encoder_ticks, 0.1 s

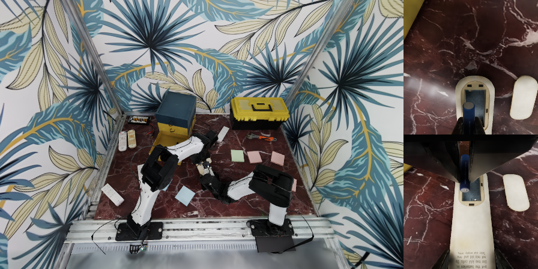R joints 61 109 37 29 32 25, 270 -1 13, 75 28 -59, 36 -93 1, 44. L joints -42 123 95 -55 -10 -63, 345 35 46, 18 6 -98, 36 -93 1, 10. Camera -113 76 901, 60 -6 -80, -3 -100 5
2741,3287,2472,2381,2414,2328,44,1573,3450,3133,1421,1933,1330,10

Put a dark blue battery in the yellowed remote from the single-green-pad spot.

2742,3287,2470,2391,2415,2331,0,1570,3455,3111,1454,1933,1328,3
